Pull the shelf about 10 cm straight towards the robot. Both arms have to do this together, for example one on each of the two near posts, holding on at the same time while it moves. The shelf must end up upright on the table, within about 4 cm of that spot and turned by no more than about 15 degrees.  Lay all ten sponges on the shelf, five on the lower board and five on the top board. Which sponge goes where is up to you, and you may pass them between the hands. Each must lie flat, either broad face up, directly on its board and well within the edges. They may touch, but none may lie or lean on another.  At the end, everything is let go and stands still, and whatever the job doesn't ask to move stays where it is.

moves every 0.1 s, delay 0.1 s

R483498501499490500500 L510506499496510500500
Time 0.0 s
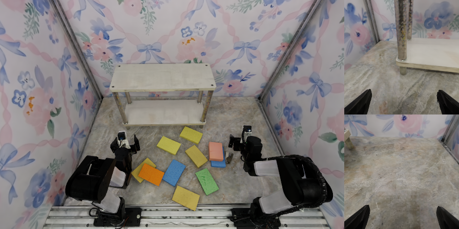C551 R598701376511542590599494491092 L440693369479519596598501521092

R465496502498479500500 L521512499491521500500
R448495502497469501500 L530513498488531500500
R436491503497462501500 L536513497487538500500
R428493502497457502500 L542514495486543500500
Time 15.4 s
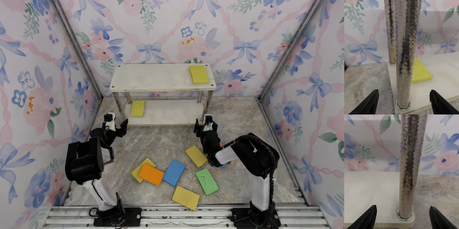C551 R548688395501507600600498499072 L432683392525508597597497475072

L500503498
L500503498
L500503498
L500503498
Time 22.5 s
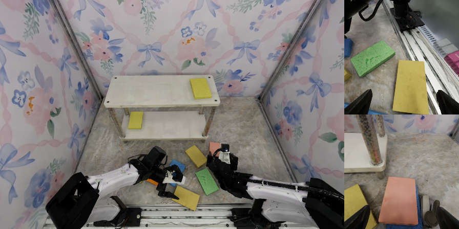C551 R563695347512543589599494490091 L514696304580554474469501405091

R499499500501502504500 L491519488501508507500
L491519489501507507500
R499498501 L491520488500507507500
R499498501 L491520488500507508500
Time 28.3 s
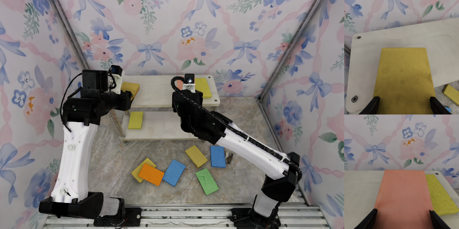C551 R515614377501520598600499499060 L455618373516560578598498482056

R484510529500497500490 L467504548502480501490
R489508517 L477504533502488502490
R492504507499497501490 L484498517503493502490
R494499503500497502490 L487492511505495502490
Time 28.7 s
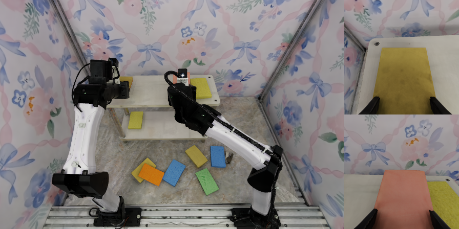C551 R512617386502520598600497498060 L448623387503563578600498497056

R494500503500497502490 L488491510505495501490
R495504503499497501490 L489492509504495501490
R495504502499497501490 L489493508504495501490
R495504502499497500490 L489493508504496502490
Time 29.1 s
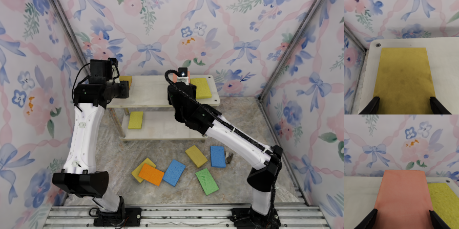C551 R512616386502520598600498499060 L448622387502562578600498498056

R495504502 L491494508503496501490
R496504502 L494496506502498501490
R497503502 L498498504
R498503501
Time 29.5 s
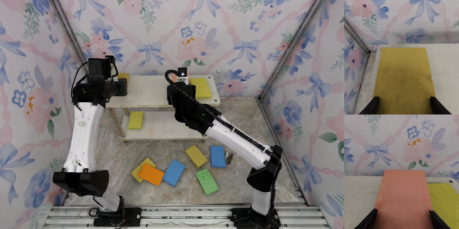C551 R511617386500520598600498501060 L445620389499560580600499502056

hold
hold
hold
hold
R499518505495497499505 L505505502502499500506
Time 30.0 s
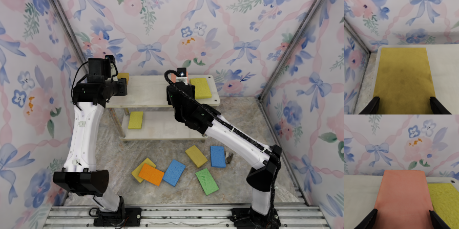C551 R510617387499520598600498501060 L445620390499560580600500502056

R497536511489494499500 L510508505505499500500
R499534514490496499500 L510515504503499500500
R500526512492499500500 L509513501502501500500
R501511503497500503521 L505507498503501499530
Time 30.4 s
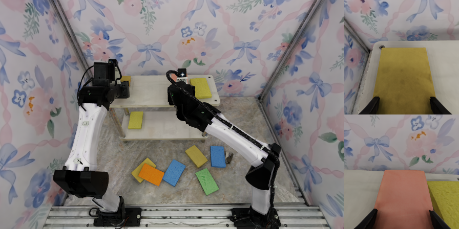C551 R511623391497526597600497504060 L446627392497560580600500503056

R504497496501500506521 L503506495502501499530
R506484490503501503513 L503502489497501500518
R508472484504502500500 L505501485492501500500
R510457476509502500500 L505489475491502500500
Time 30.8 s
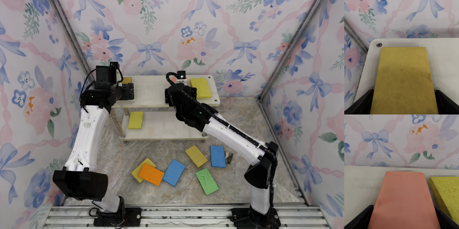C551 R511627392497527596600497504081 L446628392497560580600500503085

R511443468514503503500 L506481467491502500500
R517457455509502504500 L514479451494515500500
R524476446502501504500 L523480439496528499500
R532501441496500503500 L530501430493539500500
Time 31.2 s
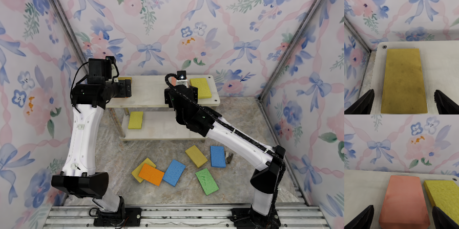C551 R511619383496521598600496505081 L447619384501561579600500499085

R534518439494499504500 L533513425493546500500
R535538437491496503508 L537530426493550502500
R534549436489494503508 L539540428494552503500
R534557438488493503508 L539550432496552504507
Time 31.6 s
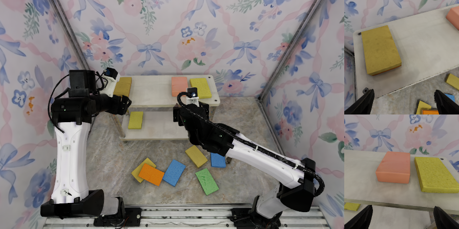C551 R520627364492528596599496510086 L452621364527565571593502463085

R532560439486492504500 L538553434499552504507
R531564442486492503500 L539560437501552505500
R532566444485493502500 L539564441502552505500
R533568447485493501500 L537569450505551505500
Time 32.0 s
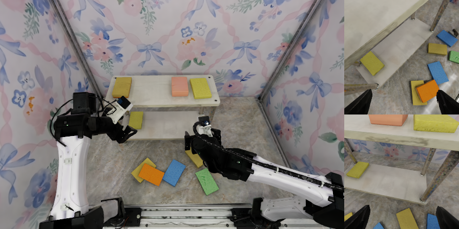C551 R530648345483541590598497520091 L460640347550571550567505426091

R533569448485494500500 L534570457507549505500
R534570450486495500500 L532574463507549506500
R534571451487496500500 L529577467506548507500
R535570455488497500500 L527575469506547506500
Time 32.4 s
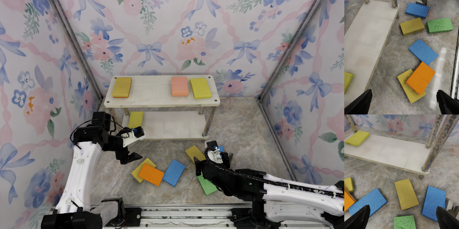C551 R539671329477554581596497530091 L469665335561576524527509404091

R535567458490498499500 L524574469505546506500
R530561463491499500500 L520563472505542506500
R527555467492500500500 L518553475505539505500
R519537477495500500500 L513537480501528503500
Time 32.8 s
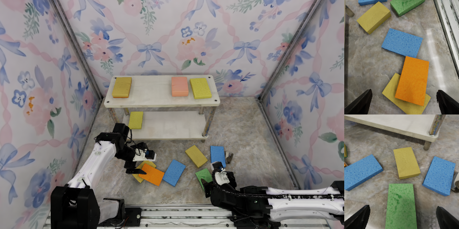C551 R548693315473563573593498537091 L476688328559580499482512402091

R512521485498500500500 L508526480495518501500
R507507493 L504514482494509500500
R507503498 L502507481493505499500
R509502501 L502503481494504499500
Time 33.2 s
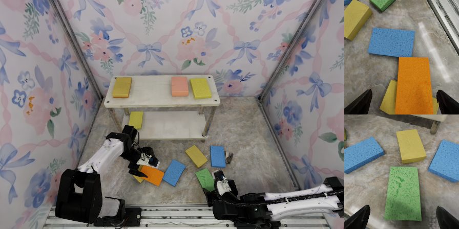C551 R549700309470566569592500540091 L478696327556582491466513407091

R509502502501502499500 L502502480493503499500
R509502502502502498500 L502502480493503499500
R509502502502502498500 L502502480492503499500
R508501502 L502501482493502499500
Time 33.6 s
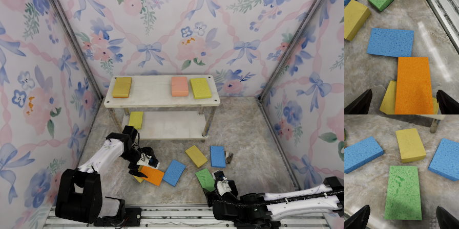C551 R549701309470566569592500539091 L478696326556582490464513408091

R506499503 L502500486494501499500
R504498502 L502499490496501499500
R502498502 L502498495
L502497498
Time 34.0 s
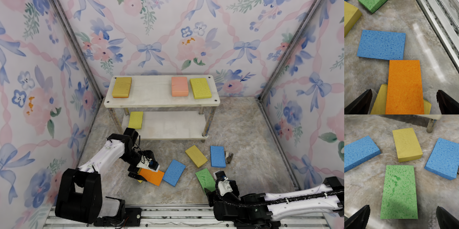C551 R551701309472565570592499538091 L478697323555582485463508408091

L502498500
L501498501
L501499502
hold
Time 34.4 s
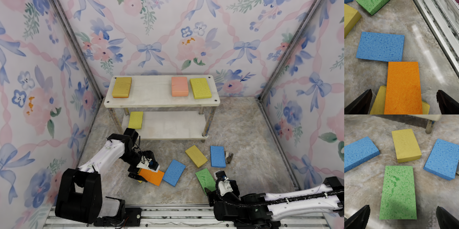C551 R551701309472565571593499538091 L478697322556581484462507408091

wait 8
L500514508503500499500
L499530515506500498500
R497500499500499501500 L498540513503500499500
R495499499500499502500 L497543510
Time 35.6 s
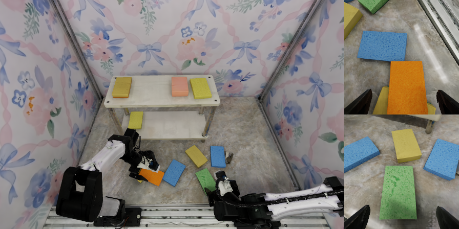C551 R551701309472565571593499538091 L479701323556581485462510408091

R485511502499498506500 L496533508501499499500
R475524504498497508500 L496526504500499499500
R475533507498498507500 L496519501499499500496
R474533507498497505500 L497515498
